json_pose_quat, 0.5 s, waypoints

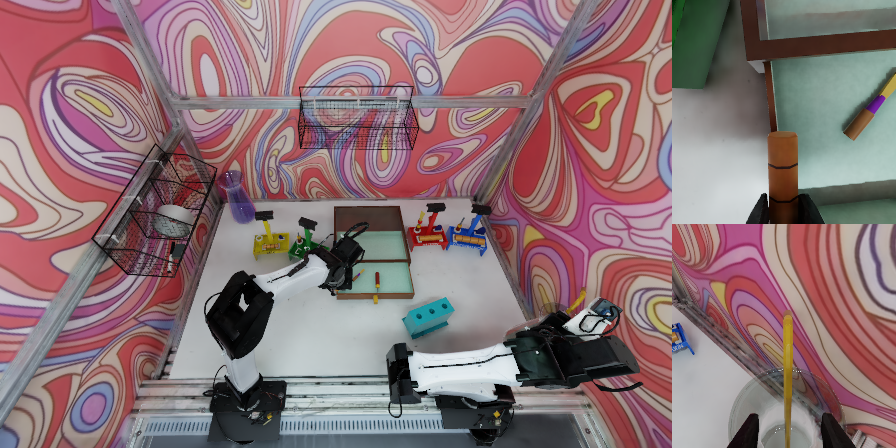R 101 -467 266, 61 -70 -37, -75 -66 1, 36. L 308 58 73, 33 -5 -94, -8 -100 2, 15. Camera -122 58 885, 64 0 -77, -1 -100 -1
{"right": {"position": [0.101, -0.467, 0.266], "rotation": [0.234, 0.756, -0.337, 0.509], "gripper": 0.036}, "left": {"position": [0.308, 0.058, 0.073], "rotation": [0.019, 0.984, -0.039, 0.171], "gripper": 0.015}}

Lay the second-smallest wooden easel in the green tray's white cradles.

{"right": {"rotation": [0.234, 0.756, -0.337, 0.510], "gripper": 0.037}, "left": {"position": [0.339, 0.085, 0.122], "rotation": [0.089, 0.942, 0.152, 0.286], "gripper": 0.010}}
